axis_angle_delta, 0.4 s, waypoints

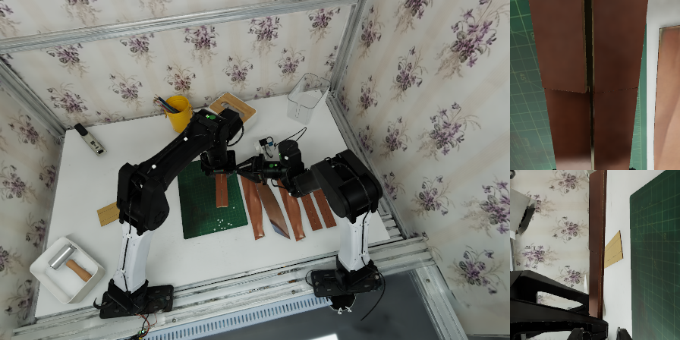R 358 -14 109, 21 96 -19, -1 -19 -98, 18. L 343 45 108, -4 2 -100, 0 -100 -2, 35. Camera -96 -36 877, 50 -3 -86, -9 -100 -1

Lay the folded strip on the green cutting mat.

right position: 4.1 -0.2 -3.1; rotation: -0.90 0.19 0.40 23.2; gripper: 0.6
left position: -1.8 1.7 -5.0; rotation: -0.30 -0.93 0.19 2.0; gripper: 3.1
